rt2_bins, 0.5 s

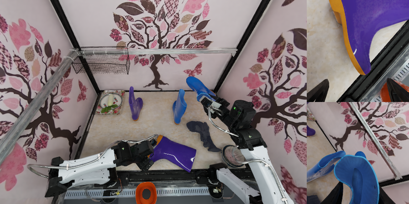R 291 -228 400, 93 31 -19, 34 -55 76, 47. L 87 101 131, 21 -31 -93, -76 -65 4, 95. Camera -123 60 882, 64 -1 -77, -2 -100 0

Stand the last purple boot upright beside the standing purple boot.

0 163 105 116 168 171 94 250 122 125 122 129 126 129 2
